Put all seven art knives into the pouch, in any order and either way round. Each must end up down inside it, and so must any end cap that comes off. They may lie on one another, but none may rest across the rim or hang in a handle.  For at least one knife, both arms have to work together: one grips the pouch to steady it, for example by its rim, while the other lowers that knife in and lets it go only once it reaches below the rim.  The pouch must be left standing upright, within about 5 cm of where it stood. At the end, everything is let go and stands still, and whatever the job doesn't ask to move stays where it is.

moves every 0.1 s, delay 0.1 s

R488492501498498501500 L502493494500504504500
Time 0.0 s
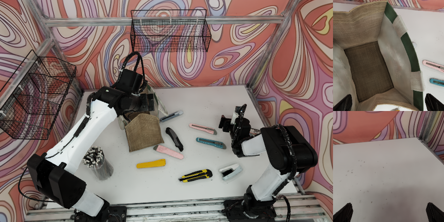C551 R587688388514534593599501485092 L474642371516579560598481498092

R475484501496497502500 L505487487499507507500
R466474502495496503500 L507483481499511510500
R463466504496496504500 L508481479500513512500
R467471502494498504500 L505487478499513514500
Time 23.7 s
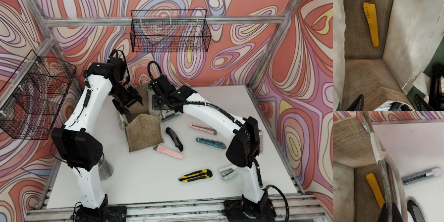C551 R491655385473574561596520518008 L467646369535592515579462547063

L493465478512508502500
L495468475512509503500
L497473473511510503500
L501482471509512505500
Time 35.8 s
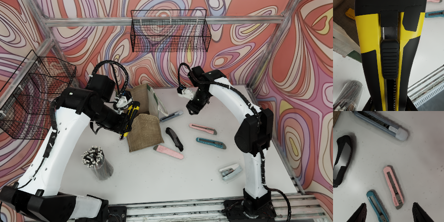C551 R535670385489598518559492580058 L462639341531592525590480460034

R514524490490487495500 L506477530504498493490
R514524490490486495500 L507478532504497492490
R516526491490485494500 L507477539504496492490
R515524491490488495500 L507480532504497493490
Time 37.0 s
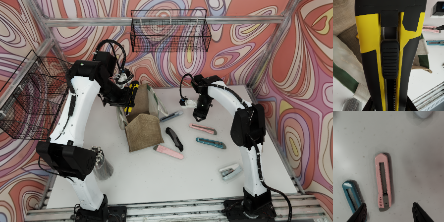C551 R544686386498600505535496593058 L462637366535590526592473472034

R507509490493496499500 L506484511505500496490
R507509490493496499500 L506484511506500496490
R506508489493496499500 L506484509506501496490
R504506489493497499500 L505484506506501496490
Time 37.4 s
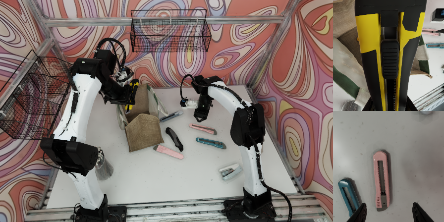C551 R546688387500600504533496594058 L463637369535590526592472474034

R503505489493498500500 L505483505506501496490
R503504489494498500500 L505482504506501496490
R502502489494498500500 L505483504506501496490
R503501489494499500500 L505483503506502496490
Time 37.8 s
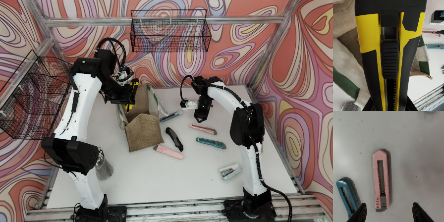C551 R546689387500600503532497595058 L463637370535590526592471474034

R503501490495499500500 L504486502505501497490
R502501492496499500500 L503490502504501498490
R500501495 L502494501503501499490
R499501497 L501496501
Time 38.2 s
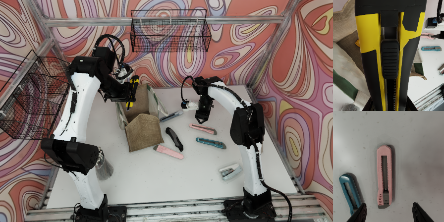C551 R547689384502600500531500595058 L464634370538588529591470472034

R498501498 L501497501
R498501499 L500497501
R498500500 L500497500
L500497499
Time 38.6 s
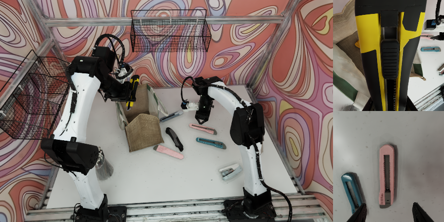C551 R547689384501600499530501595058 L464633371538588529591470472034

L500498499
L500498499
L500498499
L500498498
L500498498
L500498498
L500499499
hold
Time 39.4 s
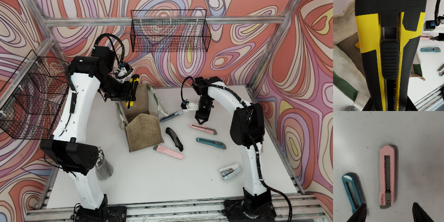C551 R547689384501600499530501595058 L464633371538587530591470472034

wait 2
L500510503497499502490
L500518507495498503490
L501527510493496504490
L502535513491495504490
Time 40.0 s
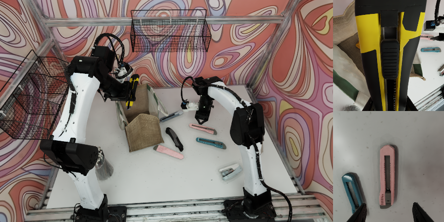C551 R547689384501600499530501595058 L463633371538587531591471472034

L503543515489495505490
L504546517488494505490
L505546516488494506490
L505544514488494506490
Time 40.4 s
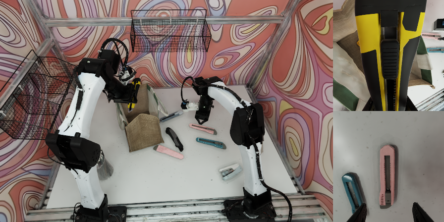C551 R547689384501600499530501595058 L464642374534591525593472477034

L506543512488494506490
L506544510488493506490
L507543509488493506490
L507543508488493506490
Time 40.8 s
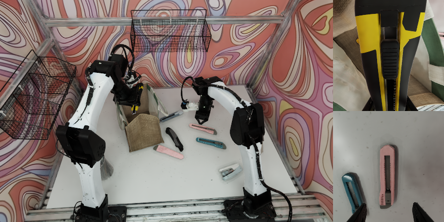C551 R547689384501600499530501595058 L466649377530593520595474481034

L508544506488493506490
L508544505488492506490
L508543503488492506490
L507545502488492506490
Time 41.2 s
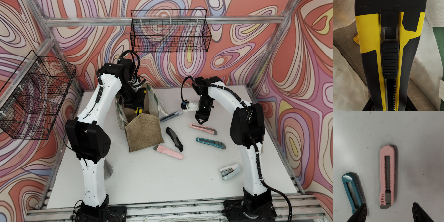C551 R547689384501600499530501595058 L469658379526596514596476487034

L505548499487492505490
L503550498487491505490
L502550496487492504490
L501548496488492503490
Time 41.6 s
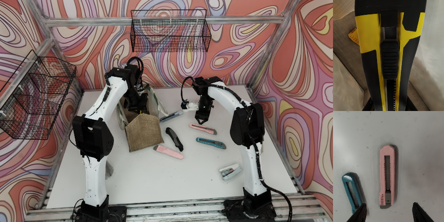C551 R547689384501600499530501595058 L471667379524597508597477494034

L501548494489493502490
L501547493490493501490
R493513501 L502545493490494500490
R486527502500499500500 L502540493491494499490
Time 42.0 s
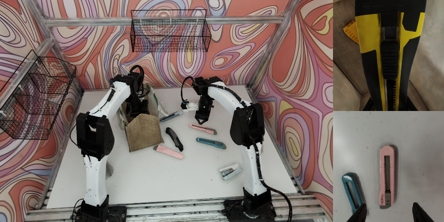C551 R547689384501600499530501595058 L471679378523597502597477500034

R485531501 L502533495493495499490
R486536499 L502535493492494498490
R490532501 L502534493492494498490
R494527502502500501500 L501532492492494498490
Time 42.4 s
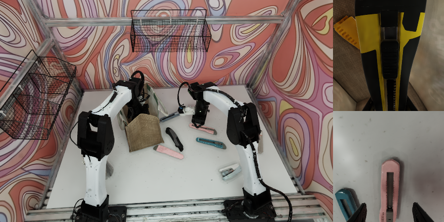C551 R544699384502600497529502596058 L473685377525597501597475503034

R496523504 L502531492492494497490
R497519503 L501531492492494497490
R497516503 L500530492492495497490
R497512501 L499526492492495498490
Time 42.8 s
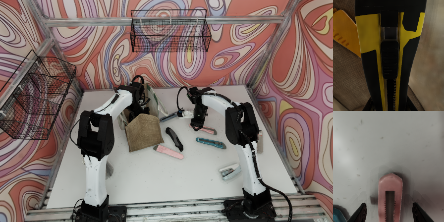C551 R543706384501600498529501596058 L474690377528596500596472506034

R498508500 L498525493493495499490
R499504499 L498525492492495499490
R499504498 L497526490491495499490
R499504498 L497525490491495499490
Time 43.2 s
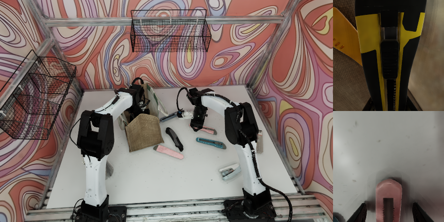C551 R543707385501600499529501596058 L475693377531595500595469507034

R499504498 L497527490491495499490
R499504498 L497524490491496500490
R499504498 L497522490492496501490
R499504498 L496520491492496501490
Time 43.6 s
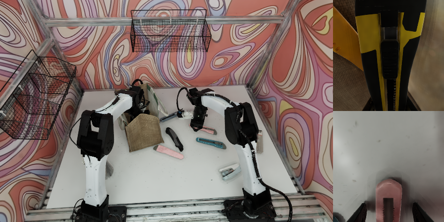C551 R543707385501600499529501596058 L475695376533594500594467509034

R499504497499500500493 L495520490491497501515
R499504497499500500493 L496518490491497502515
R499504497499500500486 L495518490491497502511
R499504497499500500486 L496517491492497502500
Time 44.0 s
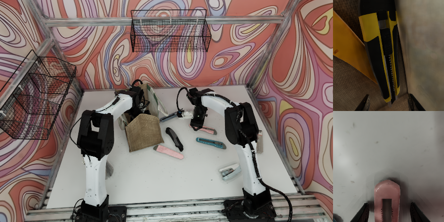C551 R543707385501600500529500596047 L475697376533594499594467510048

R499504497499500500486 L496512492494498502500
R500504497499500499486 L497506493496499501500
R500504497499500499486 L498502495
R501504497498500499486 L498502496
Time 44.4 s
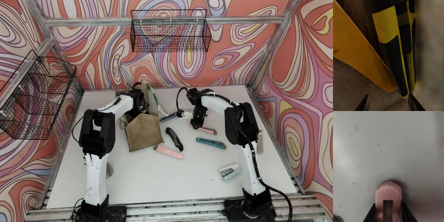C551 R542707385500600500528500596030 L475699375533594496594468513048

R501504498498501499486 L499501498
R501504498498501499493
R501503498499501499493
R502504498499500499493
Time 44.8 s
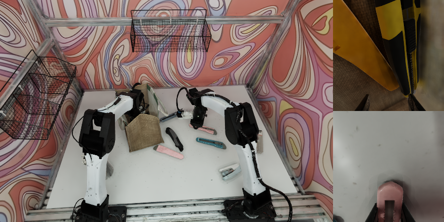C551 R542707385500600500529500596027 L474700374532594495594469514048

R502504498
R502504498
R501504498
R501504498
R502504498
R501503498
R502503498
R502504498
R501504498
R502504498
R502503498
R502504498
R502492498 L498490500
R502481498 L496481500
R501467497498502501490 L497474502
R499452497498504503490 L500468506503502500500
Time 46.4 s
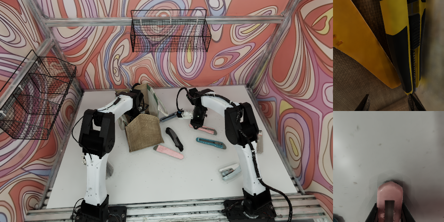C551 R542707384500600499529501596027 L474699373532594493594469515048

R498445500499505505490 L503468507504503500500
R494437496498509510490 L504467506505505500500
R491431491496512515490 L506465505505507500500
R488429487495515518490 L506463506506508500500
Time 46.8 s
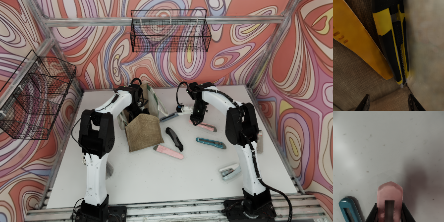C551 R539695384494600496534506594027 L474690376533594495594468513048

R486427487495517520490 L505462506507509500500
R483427485495518521490 L504464504507509500500
R480426485495518523490 L504465503507509500500
R478427484495517523490 L502465503507508500500
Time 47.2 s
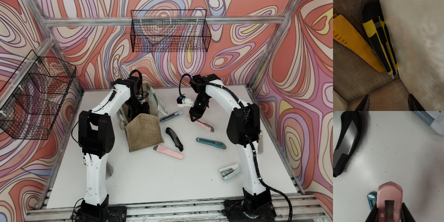C551 R535685382479597490545518587027 L474681379533594498594467506048

R478427485495517524490 L500464503508507500500
R477428486495517524490 L497465501508506500500
R476428487495517524490 L495465499509506499500
R475427488495517524490 L493461498510505499500
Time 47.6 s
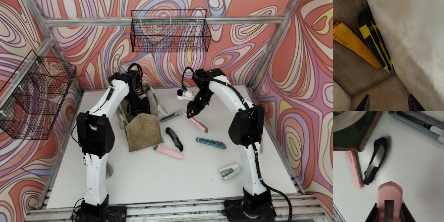C551 R528673378460591486554535577027 L475674380534594501594466500048

R474426489495516525490 L490455499512504498500
R472426490495515525490 L488447499514502497500
R470425490495515526490 L488444497515502497500
R470426492496513525490 L489444495515502497500
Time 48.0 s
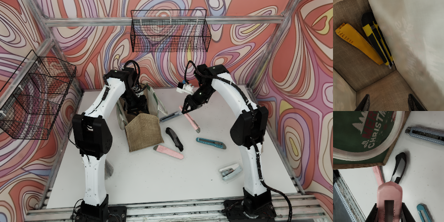C551 R519661376440579485558555560027 L471666379535594505594466496048

R469427493497512525490 L491446494514502497500
R469431495498510524490 L492446491514501497500
R470434496499509523490 L492446489515500497500
R472438497499507521490 L493441485516499497500
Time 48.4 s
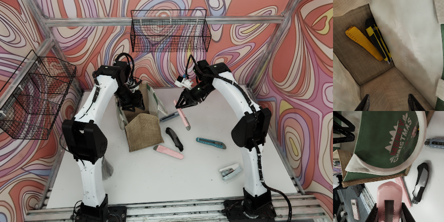C551 R512652376428568486555568548027 L468657377536593512593465494048

R473442498499506520490 L495439482516498497500
R481449498502504516490 L497455486512498498500
R483451499504504515490 L500458484512496499500
R483452499504503514490 L503458482512494499500
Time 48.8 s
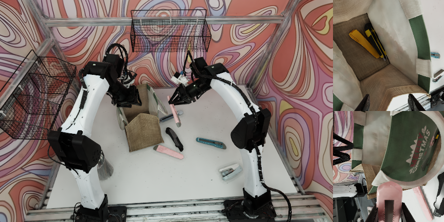C551 R504646376419557487549578538027 L467643372537590523593463492048

R483452499505503514490 L504456481513494499500
R480451500506502515490 L511453477516492499500
R478452501506502515490 L517455475516490499500
R480453501506502514490 L517461478515489499500
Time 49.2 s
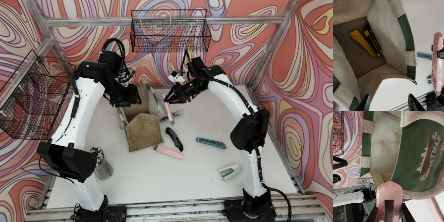C551 R498644377415552488546583533027 L469635366536588531593464494048

R478454502506502515490 L523467482516487499500
R478457503506502514490 L524476486516485499500
R480459504507502514490 L524481489515485498500
R487457502509501512490 L521483495515486497500
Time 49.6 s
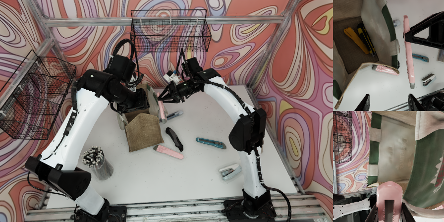C551 R491643378412546490541587528027 L479630356533586540594466496048

R494460500509500510490 L516484501515486497500
R499458499510499508490 L513486503514487497500
R500460498510499508490 L512485503513489497500
R501460497509499507490 L509483504513491496500
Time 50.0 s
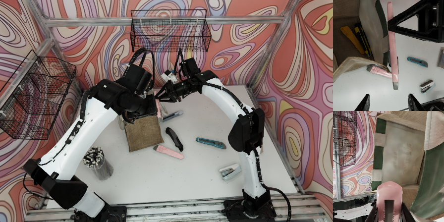C551 R488642379410543491539588527027 L486632354527584546595468502048

R501461497510499507490 L506481504512492496500
R502463496509499506490 L505481503512493496500
R502467496508499505490 L505481502511494496500
R502476498506499504490 L506483501511495496500
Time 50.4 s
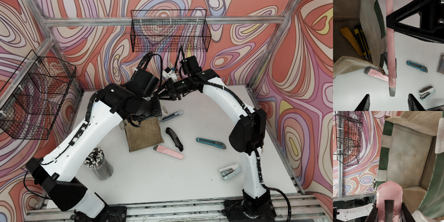C551 R488635379408539492534588532027 L489633354524583551595469506048

R501491500503500502490 L506482501510495496500
R500504501 L503481501510496496500
R500511502 L501479502509496496500
R500512502497501498490 L499480503509497496500
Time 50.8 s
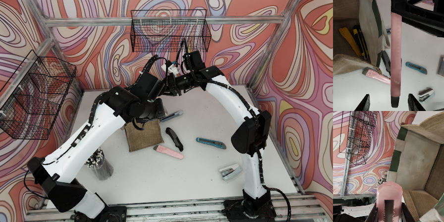C551 R488630378407536493531588537027 L491634353523582553595469507048

R501509502498501498490 L499480502509497496500
R500506501 L499480502508498496500
R500506501 L499480501508498496500
R500506501 L499482501507499496500
